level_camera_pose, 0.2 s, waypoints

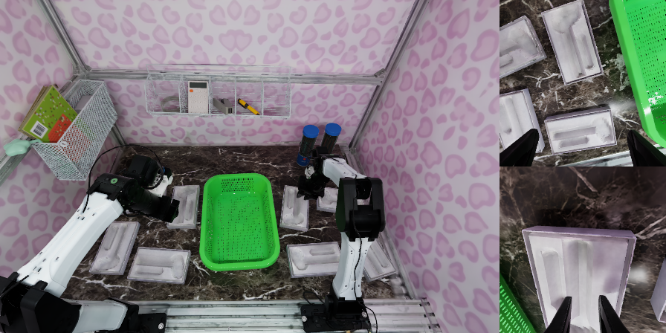R 219 826 536, -26 96 9, 94 27 -19, 24. L -265 669 380, 8 95 32, 97 0 -26, 87. Camera 876, 1 77 64, 100 -1 0
R555706384474596509594527481024 L434667345508595532597500474087

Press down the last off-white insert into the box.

R554696380478597511596524487066 L434667345508595531597500475091
